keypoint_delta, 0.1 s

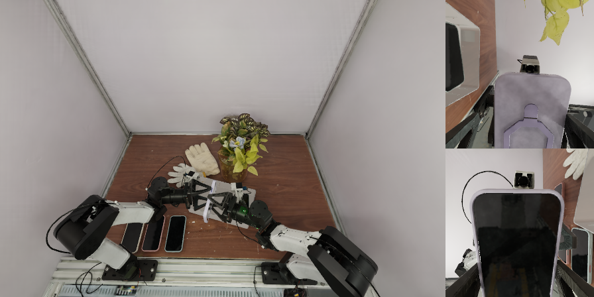R -55 683 315, -92 2 39, 2 100 -2, 77. L -73 692 348, 100 3 3, 3 -100 6, 94. Camera 880, -2 76 65, 100 2 0

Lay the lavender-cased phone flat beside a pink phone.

R500500499499540497498458499 L503494502498490493502499503
